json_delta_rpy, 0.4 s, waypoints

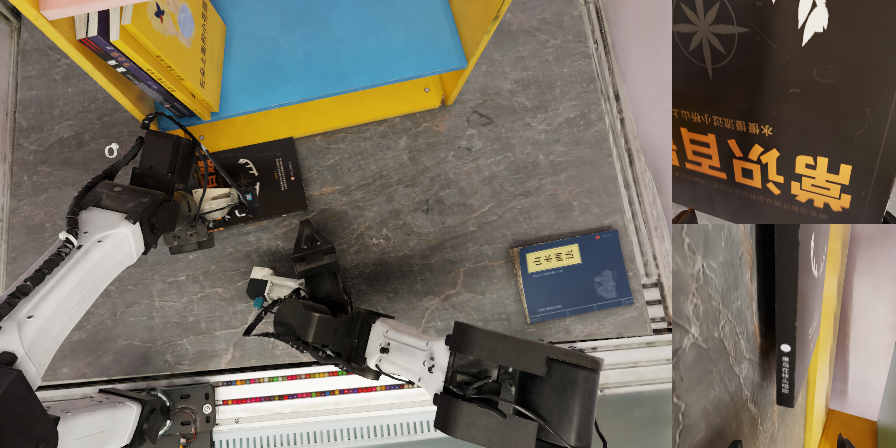R 261 30 45, 91 18 -38, 37 6 93, 45. L 323 219 43, 24 4 -97, -97 -9 -24, 86. Camera 142 -7 756, 18 -1 -98, -9 -100 0

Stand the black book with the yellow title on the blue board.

{"right": {"position": {"x": 22.5, "y": 22.0, "z": -11.9}, "rotation": {"roll": 0.4, "pitch": 0.0, "yaw": 0.3}, "grip": 0.48}, "left": {"position": {"x": 10.4, "y": 0.3, "z": 6.0}, "rotation": {"roll": 0.0, "pitch": -2.9, "yaw": 1.0}}}
